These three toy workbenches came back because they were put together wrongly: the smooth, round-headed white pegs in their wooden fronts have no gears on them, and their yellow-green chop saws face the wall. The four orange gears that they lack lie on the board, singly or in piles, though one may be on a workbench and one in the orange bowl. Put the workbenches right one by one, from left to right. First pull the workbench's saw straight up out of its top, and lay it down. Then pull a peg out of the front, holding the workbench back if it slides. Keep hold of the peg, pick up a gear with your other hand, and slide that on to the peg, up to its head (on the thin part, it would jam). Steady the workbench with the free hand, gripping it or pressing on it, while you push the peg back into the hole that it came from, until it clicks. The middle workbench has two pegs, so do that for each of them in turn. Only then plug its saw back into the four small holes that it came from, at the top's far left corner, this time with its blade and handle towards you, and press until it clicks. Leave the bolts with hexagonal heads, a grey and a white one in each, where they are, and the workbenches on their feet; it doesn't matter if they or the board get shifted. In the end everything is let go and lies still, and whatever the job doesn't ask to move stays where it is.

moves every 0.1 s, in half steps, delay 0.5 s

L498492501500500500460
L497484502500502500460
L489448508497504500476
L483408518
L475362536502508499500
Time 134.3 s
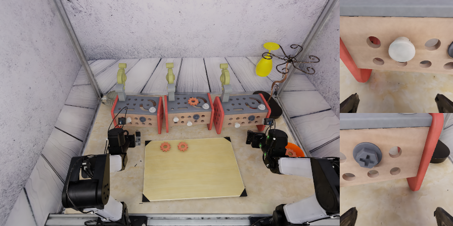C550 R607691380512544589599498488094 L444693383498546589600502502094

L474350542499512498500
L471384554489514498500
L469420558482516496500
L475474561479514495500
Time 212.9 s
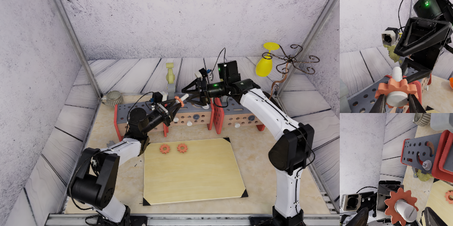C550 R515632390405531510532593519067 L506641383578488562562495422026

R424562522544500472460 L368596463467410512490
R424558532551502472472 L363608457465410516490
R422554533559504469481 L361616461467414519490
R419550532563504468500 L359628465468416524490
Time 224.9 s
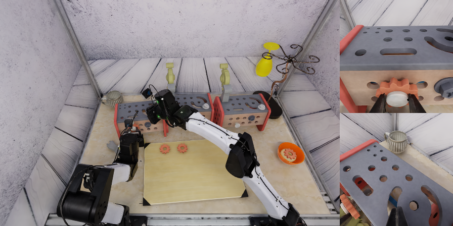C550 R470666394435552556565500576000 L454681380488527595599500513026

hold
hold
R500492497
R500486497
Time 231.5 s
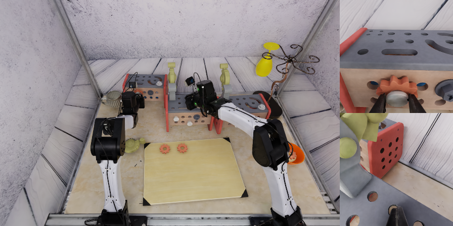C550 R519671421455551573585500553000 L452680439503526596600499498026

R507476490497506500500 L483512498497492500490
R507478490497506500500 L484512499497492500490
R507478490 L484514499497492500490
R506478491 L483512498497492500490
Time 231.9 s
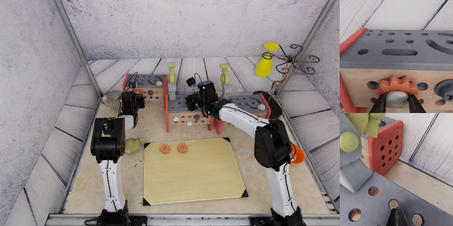C550 R520671419455552573585500553000 L452680439503526596600499498026

R506478491 L484512499497492500490
R506478491 L484512499497492500490
R506478491 L484512499497492500490
R501478492 L483514498497492500490
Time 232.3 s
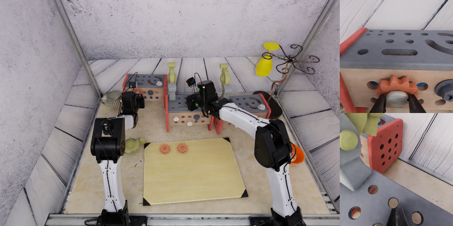C550 R520671419456553572585499552000 L452680439503526596600499498026

R496480495 L483512498497492500490
R495484496 L484512499497492500490
R494492499 L484512499497492500490
L484512499497492500490
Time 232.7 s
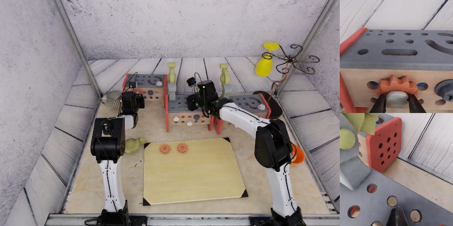C550 R521671419458554572586500551000 L452680439503526596600499498026

L484512499497492500490
L483512498498492501490
R496500505499498498500 L483514498497492500490
R494500509496498498500 L483514498497492500490
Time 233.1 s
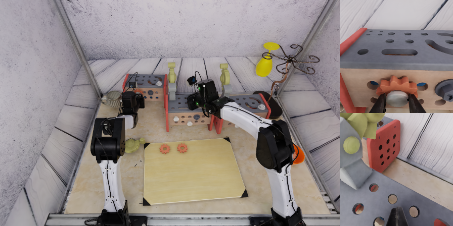C550 R521668418458554573587500550000 L452680439503526596600499498026

R488502517488498494500 L484512499498492501490
R482514523482498489500 L484512499498492501490
R482548523474498485500 L483512498497492500490
R487592510465498479500 L483514498497492500490
R497638492457498475500 L484512499497492500490
R504658482457498475500 L484512499497492500490
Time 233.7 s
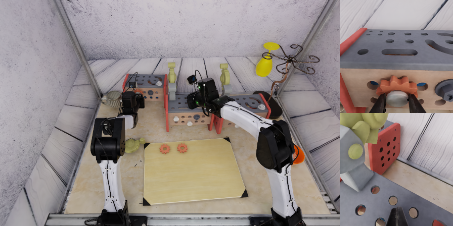C550 R520664418457553574587500550000 L452680439503526596600499498026

R514682465451498471500 L484512499497492500490
R521696457447498469500 L484512499498492501490
R528710444442498466500 L483514498497492500490
R536724434438498464500 L484514499497492500490
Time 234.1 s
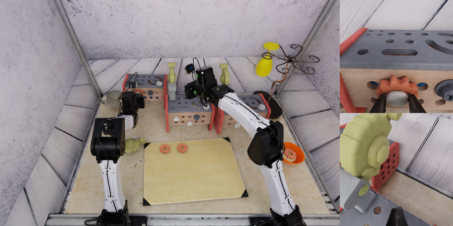C550 R517656424458553573587500550000 L452680439503526596600499498026

R542714419437496462500 L484514499497492500490
R552730399429496458500 L484512499498492501490
R561734380423496457500 L483512498497492500490
R571740360417496452500 L483512498497492500490
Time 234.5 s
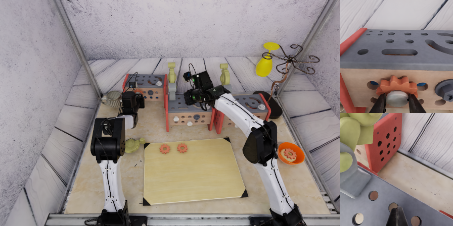C550 R519671420464568563587500550000 L452680439503526596600499498026

R577744346410496450500 L484512499497492500490
R581746338408496446500 L483512498497492500490
R567722366418496454500 L483512498497492500490
R553698391430496460500 L484514499497492500490
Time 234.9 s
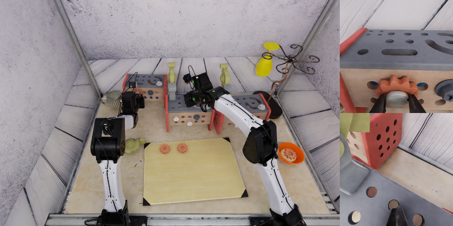C550 R519671420463567564587500550000 L452680439503526596600499498026

R530642436451498471500 L484514499497492500490
R511588472472498483500 L483512498497492500490
R500538493490498493500 L483512498497492500490
R488488517507498502500 L484512499498492501490
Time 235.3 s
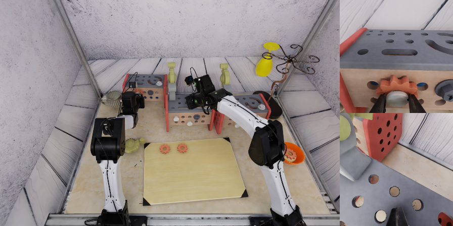C550 R521671416464569563587500550000 L452680439503526596600499498026

R484480522509498506500 L484512499497492500490
R483472525513498508500 L483514498497492500490
R486492518508498504500 L483512498497492500490
R490516510 L483514498497492500490
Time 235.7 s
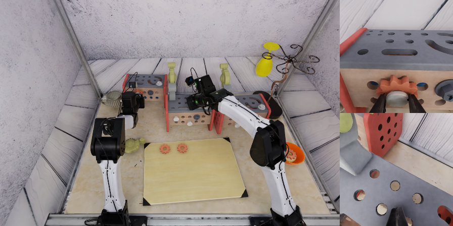C550 R522671414464570562586500550000 L452680439503526596600499497026

R492522506 L484512499498492501490
R492522506 L484514499497492500490
R494522505 L483514498497492500490
R494522505 L483512498498492501490
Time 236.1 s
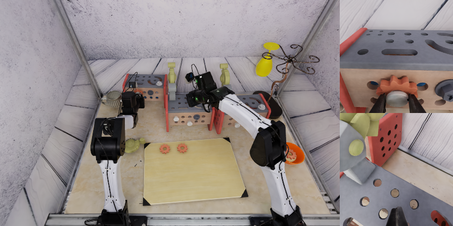C550 R521665416462566565586500550000 L452680439503526596600499497026

R495522506 L484514499497492500490
R495522506 L484512499497492500490
R496522505 L483514498497492500490
R497522502 L484512499498492501490
R500514500 L483512498498492501490
R500504500 L484514499497492500490
L484512499497492500490
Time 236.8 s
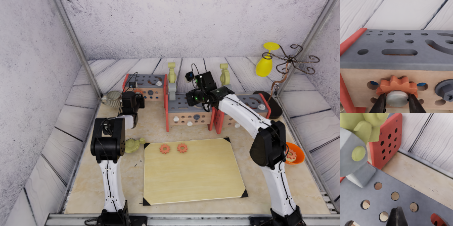C550 R520664417462564566586500550000 L452680439503526596600499497026

L484514499497492500490
L484514499497492500490
L486514498497492500490
L486512498497490500490
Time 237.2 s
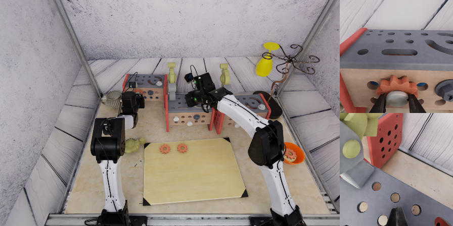C550 R520667418462566565586500550000 L452680439503526596600499497026

L486514498497488500490
L488512497497484500490
L490512497497482500490
L493514498497484500490
L496514498497486500490
L505512496497490500490
L512512496497494500490
L522512496496498498490
L532514496496504498490
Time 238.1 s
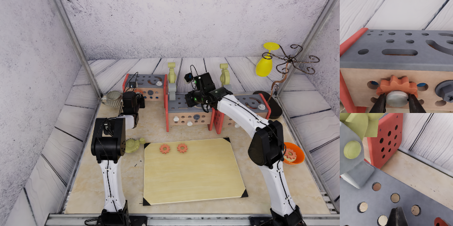C550 R520667418462565565586500551000 L452680439500526596600500500026

L539514496496506498490
L541514495496508498490
L541514495496508498490
L542514496498510497490
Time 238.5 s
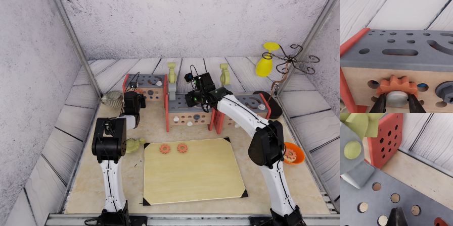C550 R520667418462565565586500551000 L452680439498526596600501502026

L541514495498510497490
L539514496498510497490
L539514496498510497490
L539512496498510497490
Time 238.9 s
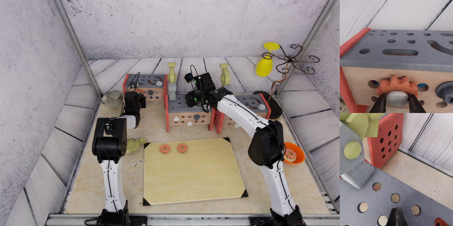C550 R520667418462565565586500551000 L452680439496526596600501503026

L539514496498510497490
L536512495496510498490
L531510495498508497490
L524506495498508497490
L519504496498506497490
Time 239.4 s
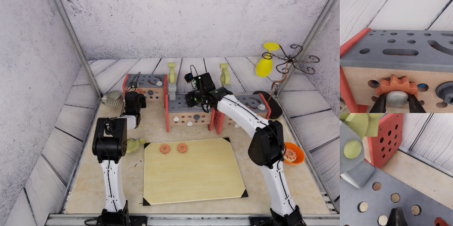C550 R520667418462566565586500551000 L453680439496526596600501504026

L514502495499506498490
L514502495499506498490
L514502495497506500490
L512500496497506500490
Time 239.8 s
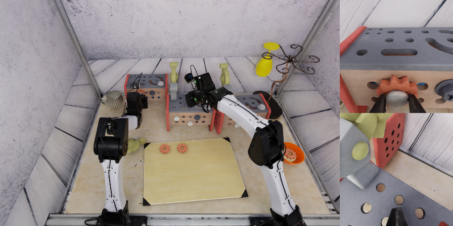C550 R520667418462566565586500551000 L455681439497527596600501503026

L510500497
L510500497
L510500497
L510500497
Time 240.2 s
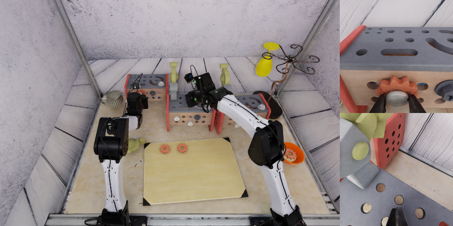C550 R520667418462566565586500551000 L455681439497527596600500503026

L510500497
L510500497
L510500497
L510500497
L510500497
R500498500 L513500498
R500494500 L516500498
R498486507502500503500 L525500497
R498482514505500504500 L533500498497504500490
R495488531508500507500 L546500498
R495496546512500509500 L559500499
R492504560516500511500 L564500500
R491506569521498515500 L557500500
R498500578525498517500 L544500502
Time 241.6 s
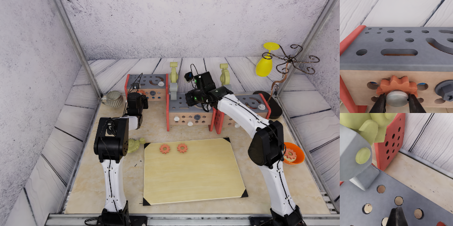C550 R520664418461564567586500551000 L455681439497527596600500503026

R502490583529498519500 L532500506498492501490
R504480582533498521500 L524500509498490501490
R503476578534498519500 L522500509498490501490
R501476562532496516500 L510500507498490501490
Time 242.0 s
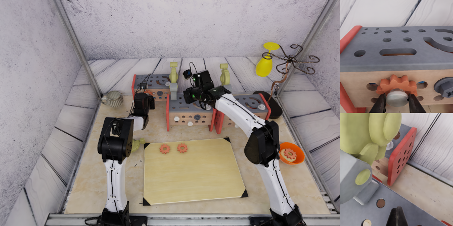C550 R517665424459559569586500551000 L469681438504527596600499496026

R501476552528496514500 L503498508500490503490
R502476533520496510500 L489500508500490503490
R502476523516498508500 L478500511500488503490
R504478515512498506500 L476500511500488503490
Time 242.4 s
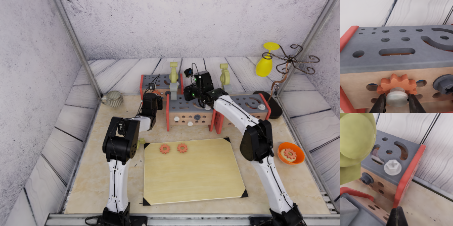C550 R517668435455548575586501550000 L479681437506527596600499494026

R504482512511498504500 L476500511500488503490
R506488511507498502500 L476500511500488503490
R507492510505500504500 L476500511500490503490
R506496508 L474498509500490503490
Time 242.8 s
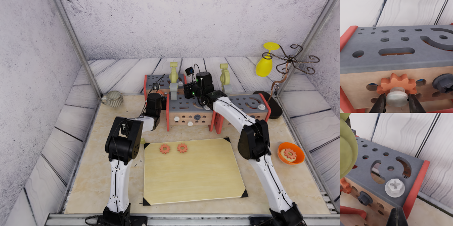C550 R517667441453540579586501551000 L482681437507527596600499493026

R505498506 L476498505500490503490
R502504503 L478498504500492503490
R500506500 L480500503501492502490
R499510498 L480500503501494502490
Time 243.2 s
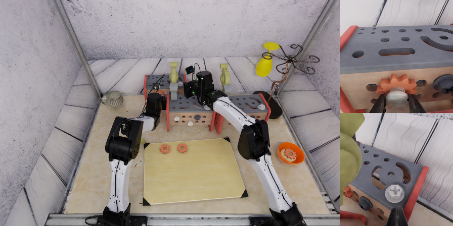C550 R516665441452536580585500552000 L482681437506527596600499494026

R500510500 L482500503501494502490
R500510500 L482500503
R500510500 L488500501
R500506497 L488500501
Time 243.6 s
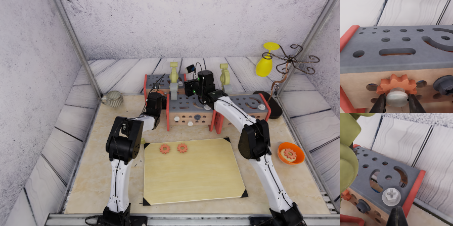C550 R517663442451534580586500552000 L482681438505528596600499495026

L488500501
L490500500
L490500500
R502494499 L491500502
R500494500 L493500500
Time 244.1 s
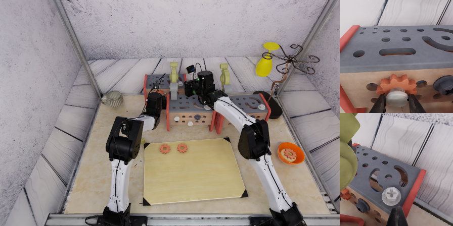C550 R517664442451535580586500552000 L482681438505528596600499495026

R500492500 L493498500
R500492500 L493500500
R500494500 L494500499
R500494500 L494500499
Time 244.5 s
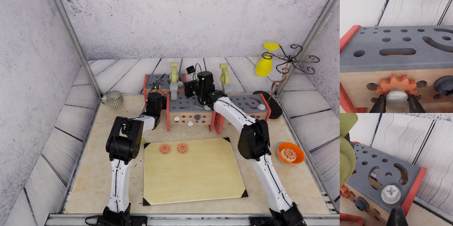C550 R517666442452535580586500552000 L482681438504528596600499496026

R500494500 L494500499
R500492500 L496500501
R500494500
R500494500
R500492500
R500492500
R500494500
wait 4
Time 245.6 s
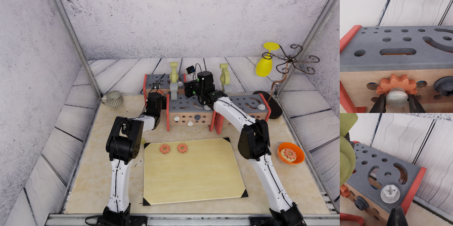C550 R517665442452536580586500552000 L481681438504527596600499496026

R499508506502502499500
R500516513503506500500
R500524517503508500500
R499534518503508500500 L501500502
R502554516499506498500 L501500502500498500490
R503564510495506496500
R507600500483504490500
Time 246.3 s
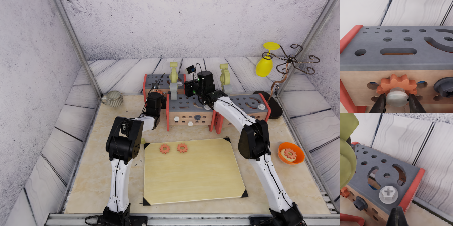C550 R517664442451535580586500552000 L481681438503527596600499497026

R509640488470504483500
R517706470451504474500 L498498504
R527760450435504466500 L498498507502496499490
R537798435423504460500 L491492512504494499490
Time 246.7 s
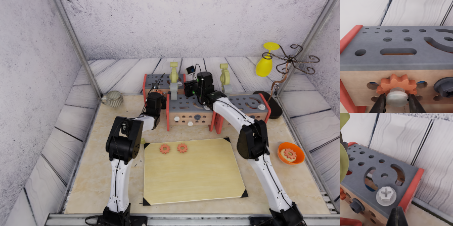C550 R517667444453534581586501550000 L481681438503527596600499497026

R544830422414504454500 L483484518508494497490
R544828422415504456500 L476478525512494496490
R543826421415504456500 L470472530516492495490
R543826421415504456500 L462464536521492495490
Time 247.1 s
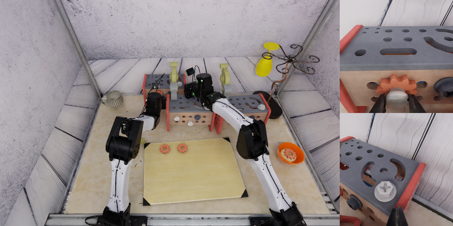C550 R517670444453536581587501550000 L481681438503527596600499497026

R542826422415504456500 L457458542524490492490
R542822422418504456500 L454456542524490492490
R540816426419504458500 L450454537522490493490
R533770443433504463500 L452456536521490495490
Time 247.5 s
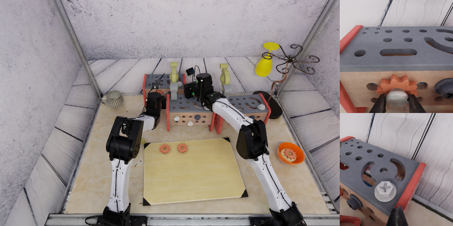C550 R517670444453537580587501550000 L481682439503527596600499497026

R525726459446504471500 L455456533521492495490
R515648479467504482500 L465466526515492496490
R504572499487504492500 L474476519509494496490
R502526503498504497500 L484484509503496498490
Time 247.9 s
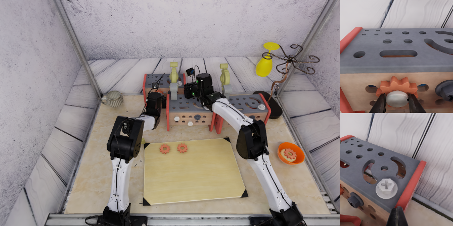C550 R517670444453537580587501550000 L481681440503525597600499497026

R500482507506504501500 L493494500497496500490
R502478509507504502500 L496498498496498501490
R502474509507504502500 L501502494493498500490
R500492507 L498502494493498500490
R501506504 L498502494493498500490
R501516504 L499502496493500500490
R501522504 L499502496493500500490
R501522504 L499500496493500500490
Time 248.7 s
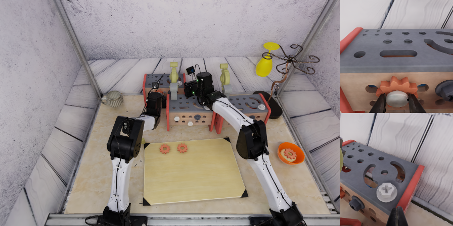C550 R517667444453535581587501550000 L481681440502525597600499498026

R501522504 L499500496493500500490
R502524503 L499502496493500500490
R502522503 L499500496493500500490
R501514502 L499500496493500500490
